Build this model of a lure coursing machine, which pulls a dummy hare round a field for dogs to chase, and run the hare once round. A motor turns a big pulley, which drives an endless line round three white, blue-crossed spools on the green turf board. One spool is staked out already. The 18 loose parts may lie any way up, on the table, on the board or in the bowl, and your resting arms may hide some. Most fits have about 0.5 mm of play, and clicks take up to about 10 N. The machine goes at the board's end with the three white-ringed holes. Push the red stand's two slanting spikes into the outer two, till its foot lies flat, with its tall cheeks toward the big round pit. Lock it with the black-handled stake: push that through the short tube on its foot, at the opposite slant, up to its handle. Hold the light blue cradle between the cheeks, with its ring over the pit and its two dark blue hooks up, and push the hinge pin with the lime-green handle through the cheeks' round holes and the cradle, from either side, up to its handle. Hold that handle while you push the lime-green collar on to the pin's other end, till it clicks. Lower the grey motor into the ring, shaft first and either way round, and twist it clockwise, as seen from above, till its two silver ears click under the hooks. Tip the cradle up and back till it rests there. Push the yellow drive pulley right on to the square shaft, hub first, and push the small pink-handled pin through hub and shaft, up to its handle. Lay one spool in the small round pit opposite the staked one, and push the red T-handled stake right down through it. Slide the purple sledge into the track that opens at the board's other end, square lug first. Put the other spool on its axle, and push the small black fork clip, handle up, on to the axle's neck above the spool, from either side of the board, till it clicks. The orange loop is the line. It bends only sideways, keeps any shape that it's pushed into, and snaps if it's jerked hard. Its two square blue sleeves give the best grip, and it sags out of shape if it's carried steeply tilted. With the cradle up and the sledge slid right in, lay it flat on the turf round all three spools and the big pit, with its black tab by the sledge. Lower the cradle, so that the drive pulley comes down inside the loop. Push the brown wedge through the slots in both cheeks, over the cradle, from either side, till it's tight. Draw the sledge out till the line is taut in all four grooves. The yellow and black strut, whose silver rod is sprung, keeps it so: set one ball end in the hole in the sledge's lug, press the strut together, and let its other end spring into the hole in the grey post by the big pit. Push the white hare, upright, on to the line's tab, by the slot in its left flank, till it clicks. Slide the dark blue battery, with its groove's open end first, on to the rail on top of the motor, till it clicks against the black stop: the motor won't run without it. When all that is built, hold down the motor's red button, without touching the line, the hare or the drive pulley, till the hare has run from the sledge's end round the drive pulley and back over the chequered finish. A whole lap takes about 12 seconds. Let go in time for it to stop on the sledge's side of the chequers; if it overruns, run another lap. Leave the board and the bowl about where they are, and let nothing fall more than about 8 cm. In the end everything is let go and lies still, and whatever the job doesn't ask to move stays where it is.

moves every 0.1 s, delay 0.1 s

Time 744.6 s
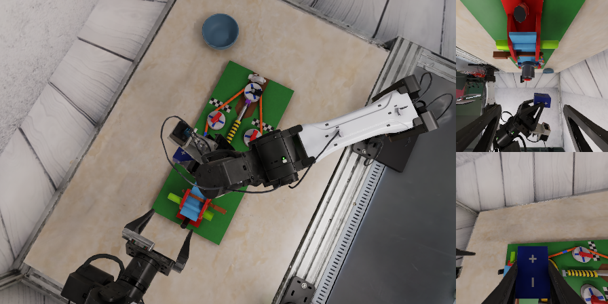C583 R479656266430569520545521587040 L471660230537556574411500545092

R505532505513499485490
R505526504511499489490
R505522503509499491490
R505522503508499492490
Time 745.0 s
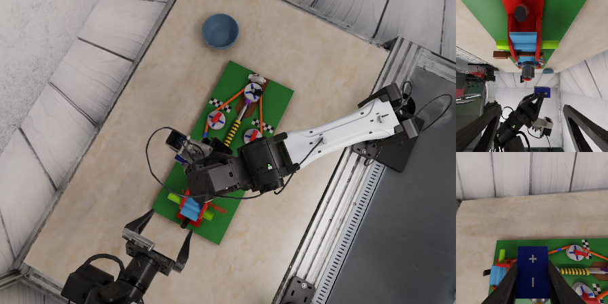C583 R479662267436573524545510589040 L471660230537556574410501544092

R505524503508500492490
R504527503508500491490
R504527503507500491490 L500498500
R505525503507500491490 L500498500
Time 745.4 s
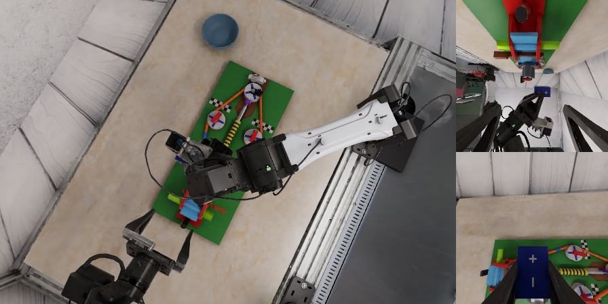C583 R479664267437573525545508589040 L471661230537556574410501544092

R505519503506500493490 L500498501
R505516503506500493490 L500498501
R505515503506500494490 L500498500
R505515503506500494490 L500498500
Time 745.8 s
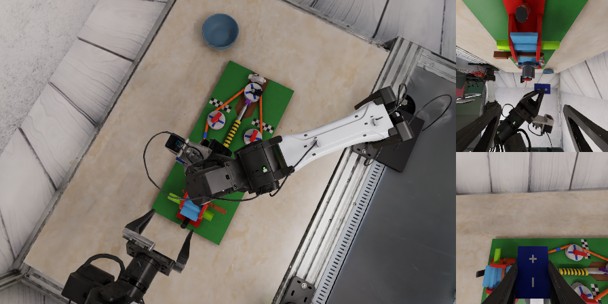C583 R479666267438574526545507589040 L471661230537556574410501544092

R504514502505500495490 L500498500
R503509502503500496490 L500498501
R502503502
R501498502
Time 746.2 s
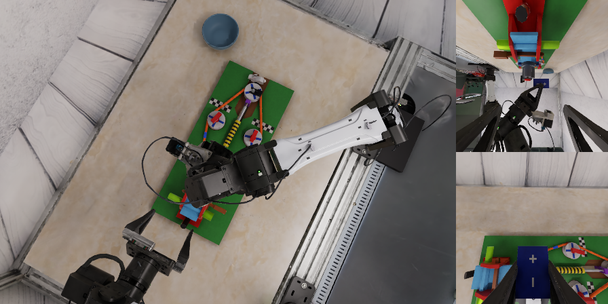C583 R480670267442576529545500589040 L471661230537556574410501544092

R499496501
R499497501
R499497500
hold
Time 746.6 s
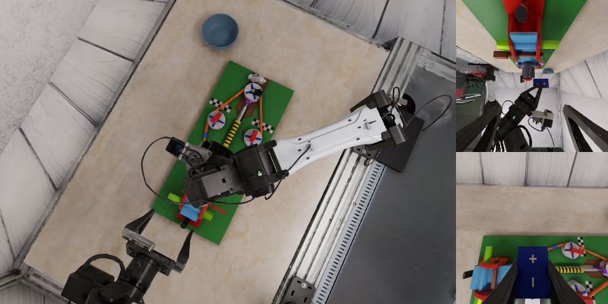C583 R481670268443577529545499589040 L471660230537556574410501544092

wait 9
R500499499
R500500499
R502502499
R504504500
R504504500
R505502500
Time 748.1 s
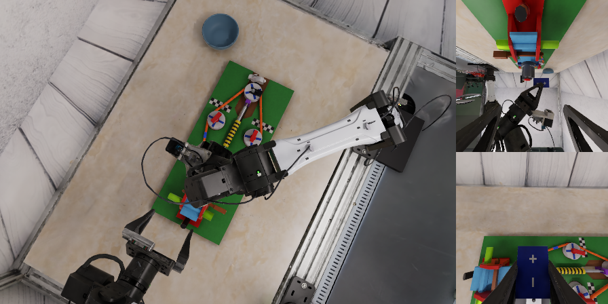C583 R480670267442576529545500589040 L471660230537556574410501544092

R505499500
R505499500
R505499500
R505499500
R505499500
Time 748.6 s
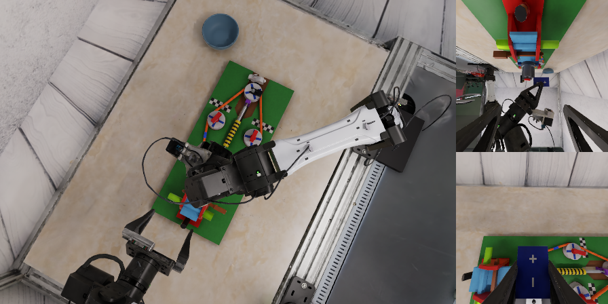C583 R480671267442576529545500589040 L471660230537556574410501544092

R505499500
R504499500
R503499499
R502499499
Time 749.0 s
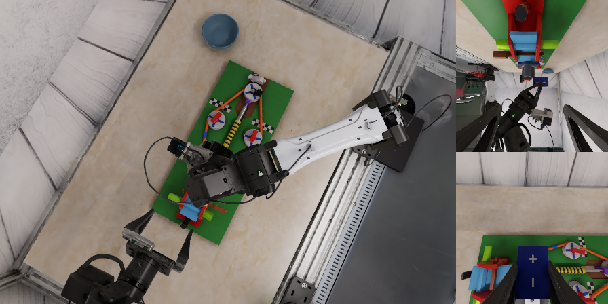C583 R481671268442576529545500589040 L471660230537556574410501544092

hold
hold
hold
hold
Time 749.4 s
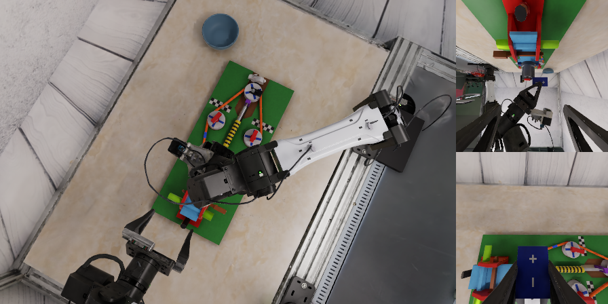C583 R481671267442576529545500589040 L471660230537556574410501544092

hold
R500499499501499501490
R501499499
R503499498
R502499497
R503499497
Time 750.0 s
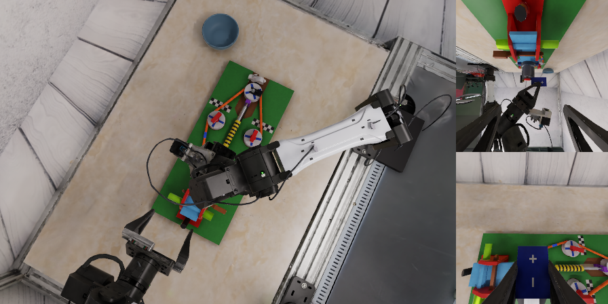C583 R482671267442576529544500590040 L471660230537556574410501544092

R503499498
R504499498
R506500498
R505500498
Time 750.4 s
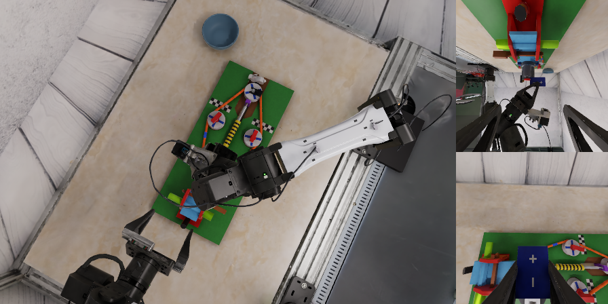C583 R483671266442576529544500590040 L471660230537556574410501544092

R503500499
hold
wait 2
R502500500
R504500499
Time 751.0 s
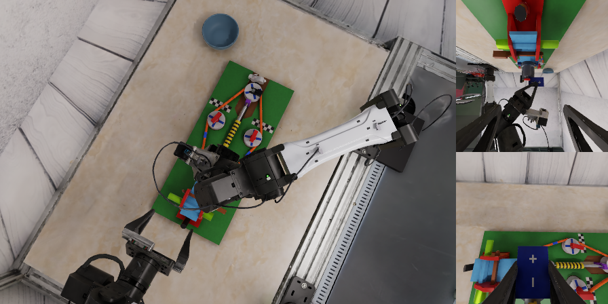C583 R484671266442576529544500590040 L471660230537556574410501544092

R506500498
R508500497
R508500497
R507500497
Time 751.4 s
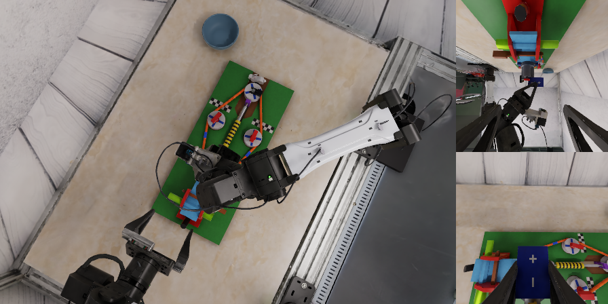C583 R485671266441575530545500589040 L471660230537556574410501544092

R506501497
R506501498
R506501498
R506501498
R505501498
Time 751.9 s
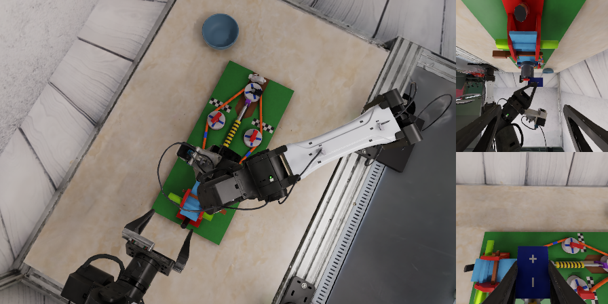C583 R485670265440575530545500589040 L471660230537556574410501544092

R505501498
R504501498
R503501498
R502500499
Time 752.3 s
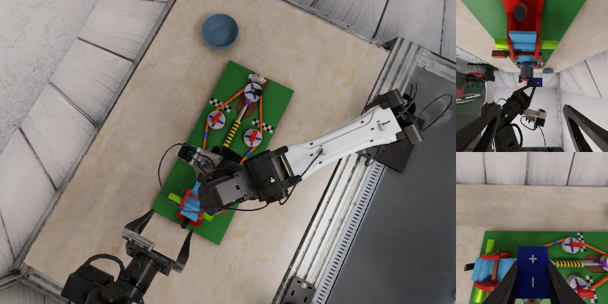C583 R485670265441575530545500589040 L471660230537556574410501544092

R500500500
R497500501
R497500501
R497500501
R497500501
R497500501
R497500501
R497500501
R497500501
R497500501
R495500502
R494500503
R494500503
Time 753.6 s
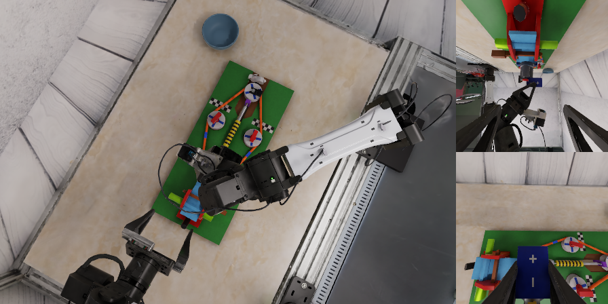C583 R486670265441575530544500590040 L471660230537556574410501544092

R494500503
R494501503
R494501503
R494501502
R494501503
R494501503
R494501503
R494501503499500500514
R494501503499500500511
R494501503499500500510
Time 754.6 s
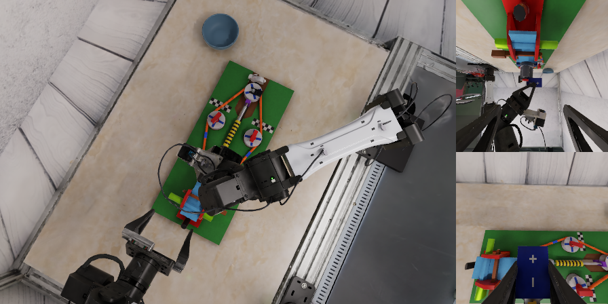C583 R486670265442576529544499590045 L471660230537556574410501544092

R491501502
R491503501
R491504501
R492504501
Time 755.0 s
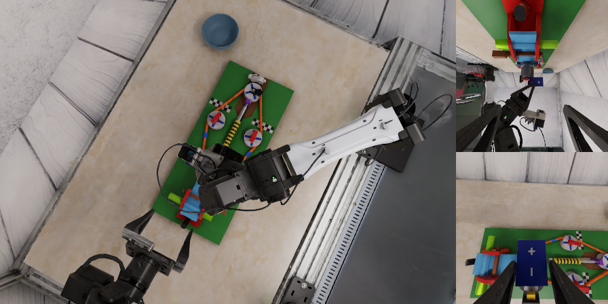C583 R487669265442576529543499590050 L471660230537556574410501544092

R493505500
R495506499
R497507499
R499506500
